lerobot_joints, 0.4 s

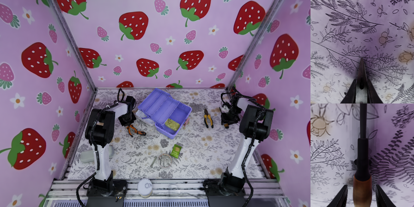R joints -19 127 93 -57 0 -20, 392 -441 17, 0 0 -100, 0 -100 0, 44. L joints -12 118 79 -43 -9 -43, 397 245 16, 15 12 -98, 51 -86 -3, 17. Camera -124 53 877, 63 0 -78, -1 -100 0
{"right_j1.pos": -18.7, "right_j2.pos": 126.8, "right_j3.pos": 93.3, "right_j4.pos": -56.6, "right_j5.pos": -0.3, "right_j6.pos": -19.7, "right_grip.pos": 48, "left_j1.pos": -12.0, "left_j2.pos": 118.3, "left_j3.pos": 78.9, "left_j4.pos": -43.1, "left_j5.pos": -8.7, "left_j6.pos": -42.5, "left_grip.pos": 18}

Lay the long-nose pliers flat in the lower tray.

{"right_j1.pos": -18.7, "right_j2.pos": 126.8, "right_j3.pos": 93.3, "right_j4.pos": -56.6, "right_j5.pos": -0.3, "right_j6.pos": -19.7, "right_grip.pos": 48, "left_j1.pos": -12.0, "left_j2.pos": 114.8, "left_j3.pos": 84.0, "left_j4.pos": -50.0, "left_j5.pos": -8.4, "left_j6.pos": -42.5, "left_grip.pos": 0}
